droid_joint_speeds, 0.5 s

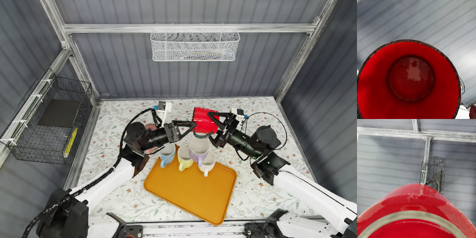R joints 31 64 43 28 -23 90, 290 -50 354, 57 81 12, 9 8 -99, 87. L joints -30 75 47 42 44 -69, 276 12 352, 25 -95 16, -53 0 85, 97. Camera -118 60 882, 63 -1 -78, -2 -100 -1

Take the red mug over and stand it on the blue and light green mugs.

[0.00, 0.01, 0.00, 0.01, -0.01, 0.00, 0.53, -0.05, 0.11, 0.13, -0.03, -0.05, 0.01, 0.00]
